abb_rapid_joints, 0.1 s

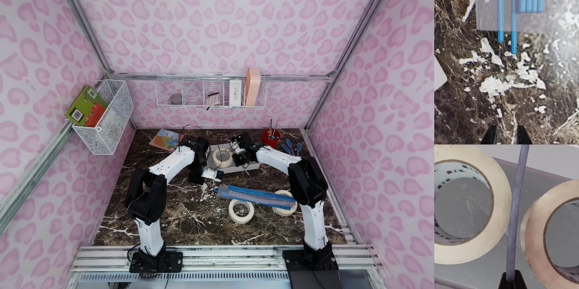R joints 29 124 93 -29 2 3, 465 -51 59, 44 21 -87, 43 -90 0, 2. L joints -24 107 84 -65 8 77, 313 137 99, -3 -14 -99, -98 19 1, 18. Camera -104 70 871, 64 -1 -77, -1 -100 0
T_ROB_R: MoveAbsJ [29.2,123.9,92.9,-29.4,1.8,3.4], vmax, fine, tool0;
T_ROB_R: g_MoveTo 2.2;
T_ROB_L: MoveAbsJ [-23.9,107.1,84.1,-65.0,8.0,76.5], vmax, fine, tool0;
T_ROB_L: g_MoveTo 17.8;

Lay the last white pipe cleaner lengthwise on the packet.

T_ROB_R: MoveAbsJ [28.3,120.5,96.2,-36.0,-1.4,-2.4], vmax, fine, tool0;
T_ROB_R: g_MoveTo 0.0;
T_ROB_L: g_MoveTo 18.2;
